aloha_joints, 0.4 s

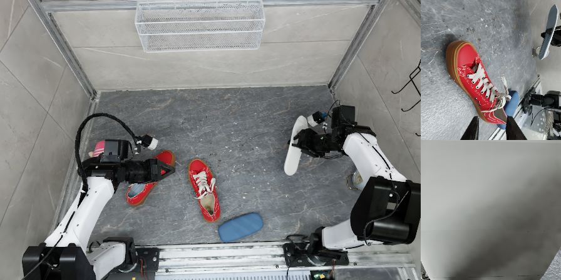R joints -11 87 61 -44 -35 11, 340 -275 138, 39 51 -77, -14 -79 -60, 42. L joints -2 66 42 -39 50 -11, 243 164 162, 27 -78 -56, -21 -62 76, 29. Camera -102 36 900, 53 -1 -85, -3 -100 -1
[-0.042, 1.155, 0.735, -0.675, 0.872, -0.186, 0.31, -0.200, 1.520, 1.071, -0.775, -0.615, 0.187, 0.44]

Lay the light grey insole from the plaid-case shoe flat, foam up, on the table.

[0.085, 1.144, 0.940, -1.120, 0.297, 0.484, 0.10, -0.334, 1.858, 1.457, -1.091, -0.110, -0.271, 0.39]
